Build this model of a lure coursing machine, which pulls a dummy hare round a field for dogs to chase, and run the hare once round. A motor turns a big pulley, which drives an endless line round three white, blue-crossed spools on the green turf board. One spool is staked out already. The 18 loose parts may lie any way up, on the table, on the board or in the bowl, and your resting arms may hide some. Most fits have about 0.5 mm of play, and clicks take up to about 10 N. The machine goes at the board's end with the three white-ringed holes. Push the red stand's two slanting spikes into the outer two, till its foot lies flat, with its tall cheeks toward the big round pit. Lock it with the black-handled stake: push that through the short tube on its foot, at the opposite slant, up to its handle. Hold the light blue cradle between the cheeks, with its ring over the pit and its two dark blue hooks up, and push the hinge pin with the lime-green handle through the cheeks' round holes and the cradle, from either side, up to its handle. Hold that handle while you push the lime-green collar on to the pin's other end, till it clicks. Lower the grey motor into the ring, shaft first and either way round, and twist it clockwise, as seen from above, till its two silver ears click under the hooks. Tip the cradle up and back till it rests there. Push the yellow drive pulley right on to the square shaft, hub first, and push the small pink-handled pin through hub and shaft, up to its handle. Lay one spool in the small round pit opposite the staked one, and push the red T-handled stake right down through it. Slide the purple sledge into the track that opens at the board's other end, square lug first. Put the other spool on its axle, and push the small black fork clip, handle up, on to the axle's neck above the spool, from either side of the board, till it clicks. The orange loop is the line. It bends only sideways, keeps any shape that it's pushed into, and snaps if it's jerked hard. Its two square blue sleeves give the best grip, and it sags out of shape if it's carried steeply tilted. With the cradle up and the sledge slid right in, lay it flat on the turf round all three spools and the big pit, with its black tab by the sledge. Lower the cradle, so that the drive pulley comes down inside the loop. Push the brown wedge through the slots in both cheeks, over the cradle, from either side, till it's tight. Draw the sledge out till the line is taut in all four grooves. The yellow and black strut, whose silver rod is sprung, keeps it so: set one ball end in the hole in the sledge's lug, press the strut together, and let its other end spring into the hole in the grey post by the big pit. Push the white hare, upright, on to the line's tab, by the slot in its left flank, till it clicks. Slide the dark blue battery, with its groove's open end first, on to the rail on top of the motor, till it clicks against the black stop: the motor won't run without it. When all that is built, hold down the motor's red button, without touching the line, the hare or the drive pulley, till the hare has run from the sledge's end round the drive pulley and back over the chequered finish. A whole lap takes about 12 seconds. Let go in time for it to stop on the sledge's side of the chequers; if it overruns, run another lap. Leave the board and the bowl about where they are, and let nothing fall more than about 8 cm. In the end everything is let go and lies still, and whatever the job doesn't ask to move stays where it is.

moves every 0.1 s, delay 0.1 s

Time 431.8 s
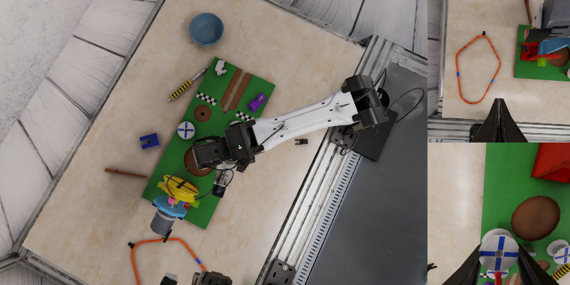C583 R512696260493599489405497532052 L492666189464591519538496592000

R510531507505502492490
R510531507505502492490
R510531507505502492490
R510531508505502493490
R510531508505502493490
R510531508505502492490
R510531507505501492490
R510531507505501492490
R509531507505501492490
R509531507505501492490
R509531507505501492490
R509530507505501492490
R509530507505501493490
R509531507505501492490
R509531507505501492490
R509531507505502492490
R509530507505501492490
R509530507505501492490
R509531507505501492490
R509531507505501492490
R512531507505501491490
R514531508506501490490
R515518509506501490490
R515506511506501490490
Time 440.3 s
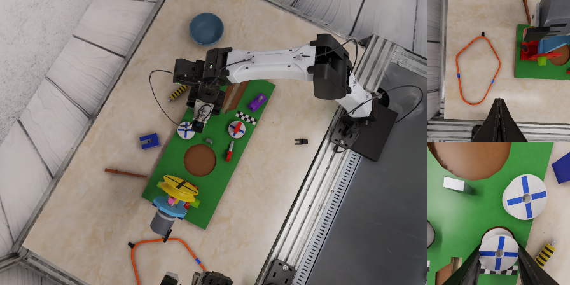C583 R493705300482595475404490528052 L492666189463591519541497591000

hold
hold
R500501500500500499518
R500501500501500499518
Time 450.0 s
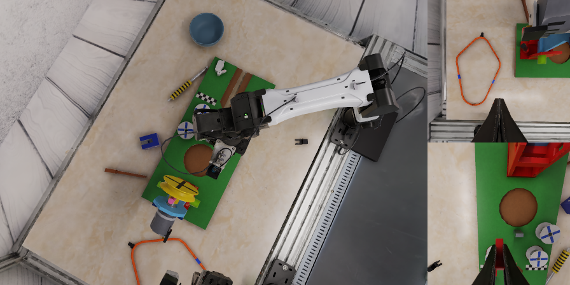C583 R509686269486595473411499545011 L492666189464591519543499590000

R480471510474511518490
R479470509473510520490
R477468510473509521490
R476467511473508523490
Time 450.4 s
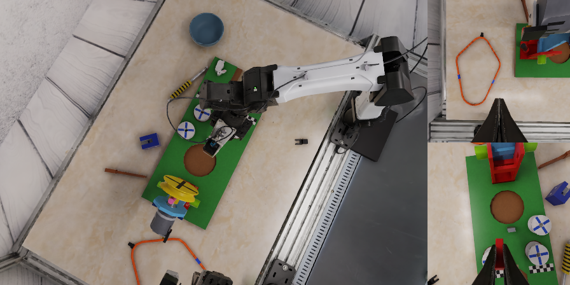C583 R507684275472586457418502558011 L492666189464591519544499590000

R475466513474507524490
R475466515474505525490
R475464516474503527490
R476463518475502529490
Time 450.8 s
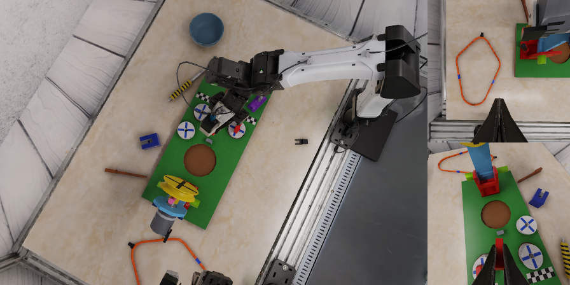C583 R502683282455570444425506566011 L492666189464591519544499590000

R477463519476500530490
R478466521478498531490
R478470523480496532490
R484488521484495526490
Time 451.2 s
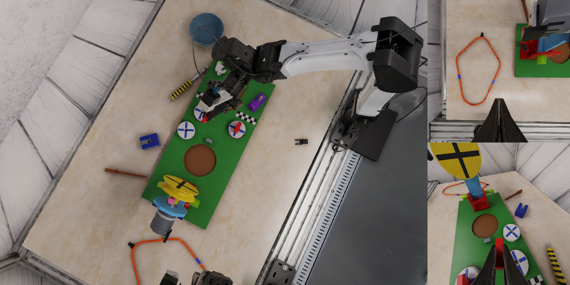C583 R496678290439545434428505570011 L492666189464591519543499590000

R490500516487494520490
R495502511491494516490
R498498509493495515490
R500493506496496513490
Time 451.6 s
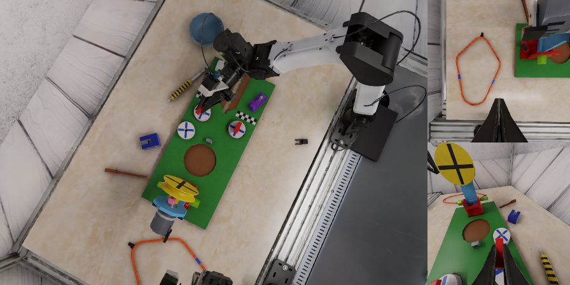C583 R492682296435528429427505568011 L492666189464591519543499590000

R502495504497496510490
R502497503498497508490
R503501503499497507490
R504505504499498505490
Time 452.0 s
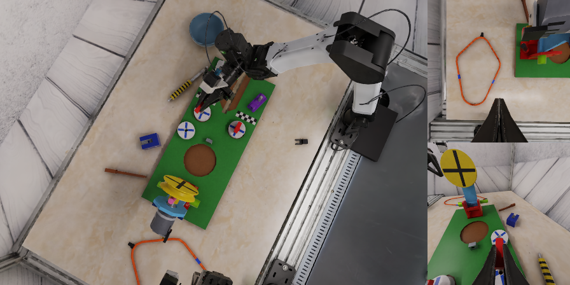C583 R491683297435521427426502567011 L492666189464591519543499590000

R504506504499498504490
R504505504499498504490
R504504504499498504490
R504501504499498504490
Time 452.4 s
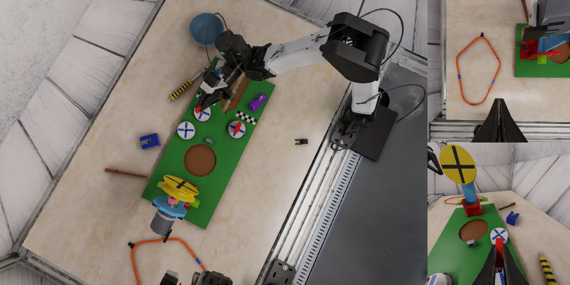C583 R491686297435521427425502566011 L492666189464591519543499590000

R504499503499499504490
R504498502499499504490
R504497502499499504490
R504498502499498504490
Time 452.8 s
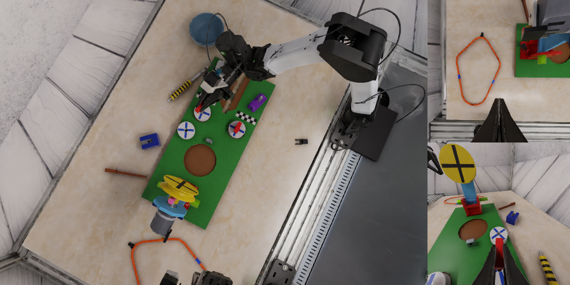C583 R491686298435520426425502567011 L492666189464591519543499590000

R504498502500498504490
R503499501500499503490
R502499500
hold
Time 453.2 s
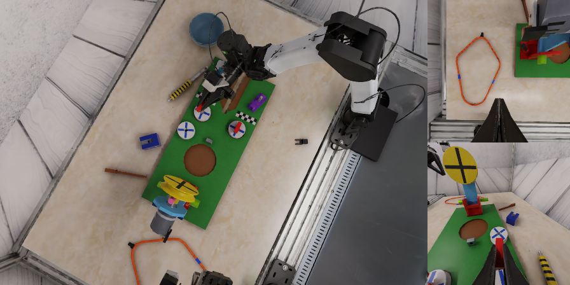C583 R492686298435518426425501566011 L492666189464591519543499590000

hold
hold
hold
hold
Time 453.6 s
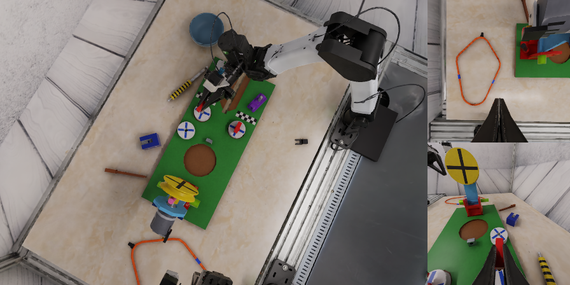C583 R492686298435517426424500565011 L492666189464591519543499590000

R500502501501500498490
R500503501502501498490
R499503501502501498490
R498501502
R498499502
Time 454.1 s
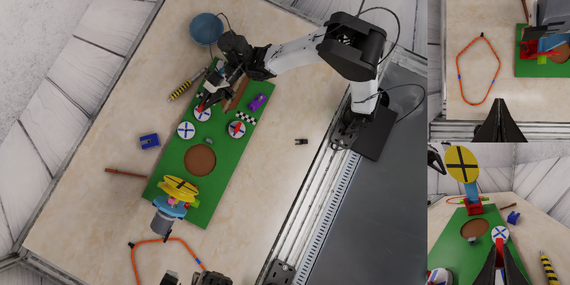C583 R493687298436518425424502565011 L492666189464591519543499590000

R497498502
R497498502
R497498502
R497497502
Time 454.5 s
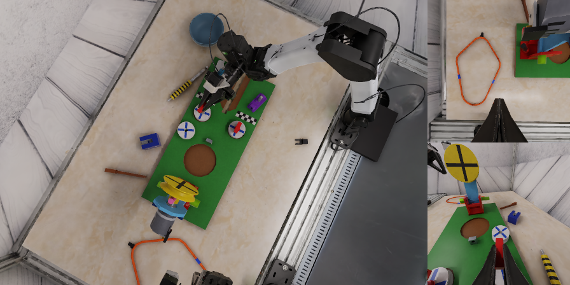C583 R493687298436519425424502565011 L492666189464591519543499590000

R497497502
R497497502
R497498502
R498498502
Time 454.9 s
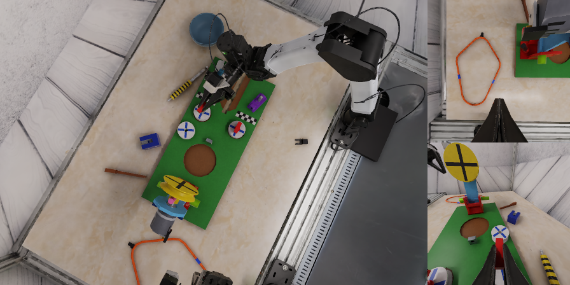C583 R492687298436519426424501565011 L492666189464591519543499590000

R499497501
R500495500
R500494499
R500494499
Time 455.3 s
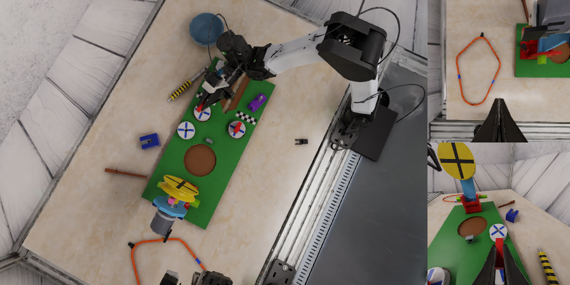C583 R492688299435521427426501567011 L492666189464591519543499590000

R500494499
R500495499
R500494499
R500495499
R501495499
R501496499
R501497499
hold
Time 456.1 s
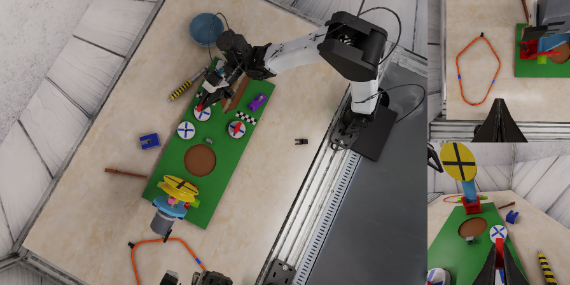C583 R492687298435520427425500566011 L492666189464591519543499590000

hold
R500502500
R500504500
R500506500
R500507500
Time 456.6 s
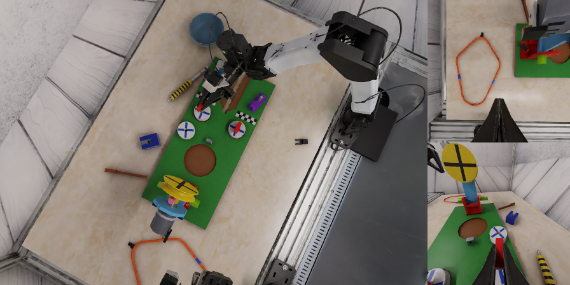C583 R492686298435519426425499566011 L492666189464591519543499590000

R500509500
R501512500
R501515500
R502515499499500497490
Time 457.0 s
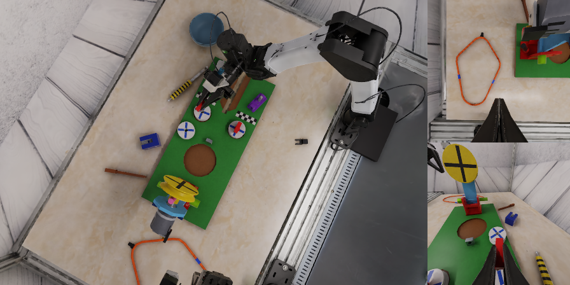C583 R492685299435519427425497566011 L492666189464591519543499590000

R502516499499500496490
R502517499498500496490
R502517499498500496490
R502517499498500496490
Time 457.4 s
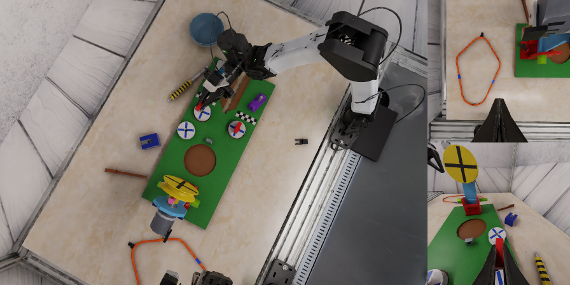C583 R491685299435518427425496566011 L492666189464591519543499590000

R502518499498500495490
R503517499498500495490
R503515499499500495490
R502509500499500497490
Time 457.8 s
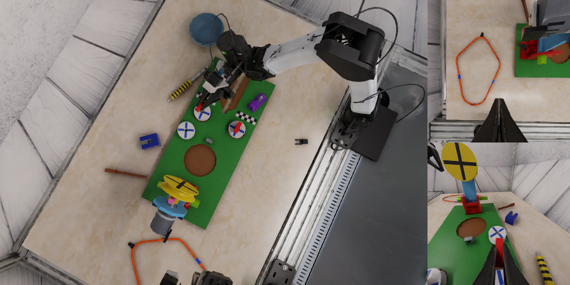C583 R491687299435519426425498566011 L492666189464591519543499590000

R502506500
R502504500
R501503500
hold
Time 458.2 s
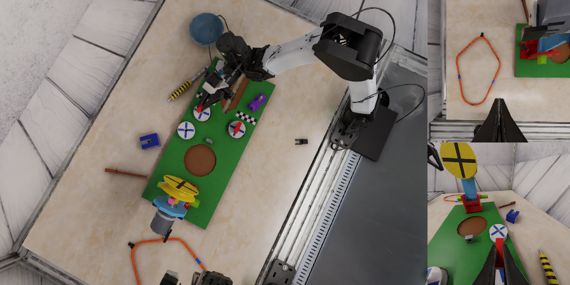C583 R492689298436519426425500566011 L492666189464591519543499590000

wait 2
R500505500
R500509501
R499513501
R499514501
